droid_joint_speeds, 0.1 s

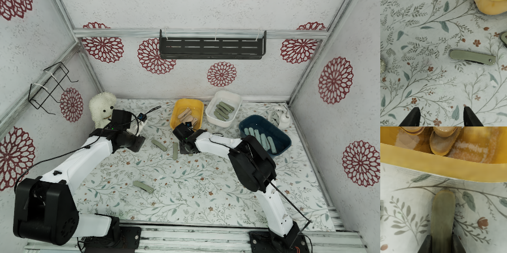R joints 44 130 95 -35 16 35, 399 29 14, 49 6 -87, 13 -99 0, 22. L joints -8 81 57 -34 -3 21, 354 260 134, 55 -6 -83, -41 -89 -21, 45. Camera -102 6 792, 63 3 -77, 3 -100 -1

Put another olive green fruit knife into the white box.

[0.04, -0.15, 0.00, -0.13, 0.00, -0.01, 1.00, 0.00, 0.00, 0.01, 0.00, 0.00, 0.00, 0.52]
